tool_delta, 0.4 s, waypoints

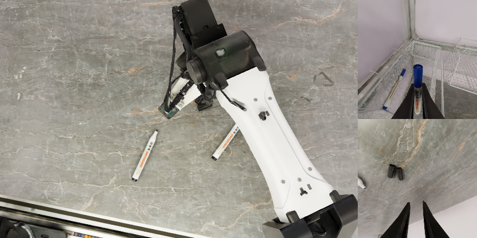R 55 651 185, -3 97 22, -74 -17 66, 24. L -415 344 409, -8 38 92, 99 -3 10, 13. Camera 748, 1 99 13, 100 -1 0

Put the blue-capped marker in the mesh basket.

R521484529510512498499 L512479500509503500487
